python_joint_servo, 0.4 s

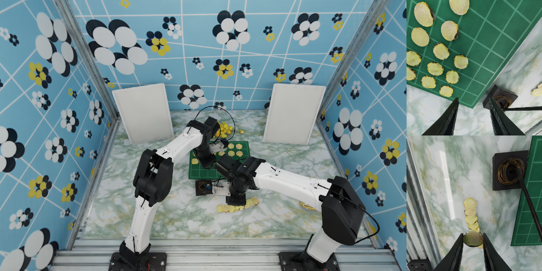R joints 51 98 73 -57 -4 -37, 205 -37 87, 2 15 -99, 100 -4 2, 32. L joints -31 126 109 -66 5 29, 377 55 70, 3 -13 -99, -88 -48 3, 51. Camera -114 62 882, 62 1 -78, 0 -100 -1
right.servo_j([0.889, 1.710, 1.276, -1.002, -0.067, -0.644])
right.gripper.move(0.032)
left.servo_j([-0.550, 2.199, 1.900, -1.157, 0.093, 0.510])
left.gripper.move(0.051)

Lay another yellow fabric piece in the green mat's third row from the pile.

right.servo_j([0.463, 1.592, 1.233, -0.997, -0.228, -0.820])
right.gripper.move(0.022)
left.servo_j([-0.590, 1.764, 1.424, -1.120, 0.055, 0.476])
